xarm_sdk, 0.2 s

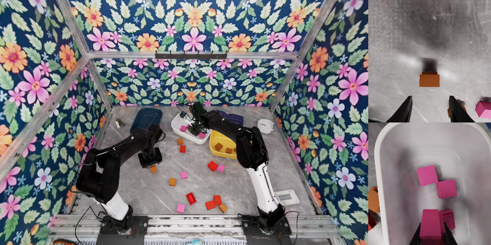R 487 -4 75, 44 25 -86, 77 -60 22, 22. L 260 209 70, 0 0 -100, 40 -92 0, 51. Camera -152 50 875, 65 0 -76, 0 -100 0
right.set_servo_cartesian([486.8, -4.1, 74.6, 165.7, -26.8, 58.9])
right.set_gripper_position(201)
left.set_servo_cartesian([259.5, 209.3, 70.1, 179.7, 0.0, 23.5])
left.set_gripper_position(458)

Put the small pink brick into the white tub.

right.set_servo_cartesian([491.6, -0.8, 60.0, 166.1, -28.4, 58.7])
right.set_gripper_position(0)
left.set_servo_cartesian([259.7, 209.2, 70.2, 179.7, -0.1, 23.4])
left.set_gripper_position(459)
